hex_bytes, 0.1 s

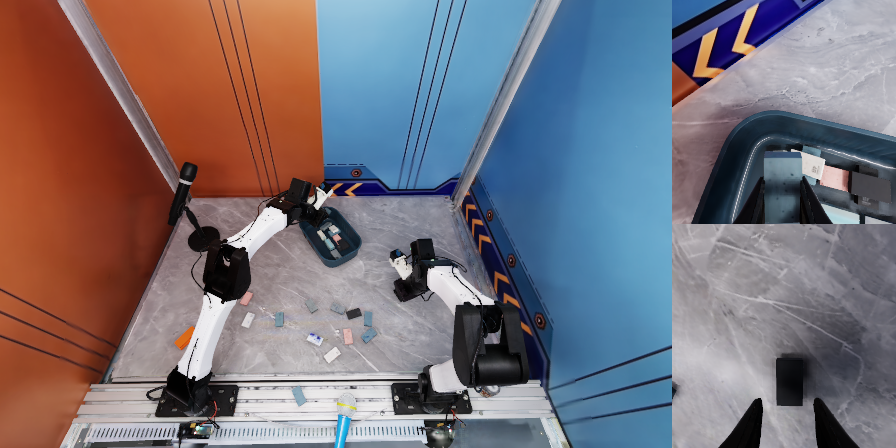R 210 825 420, -15 95 28, 90 1 44, 38. L -50 770 697, 50 69 52, 72 0 -69, 23. Camera 874, 0 76 64, 100 1 0

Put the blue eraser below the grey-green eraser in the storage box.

7E17FA85B8047F180996B7988008A0800800800E1D
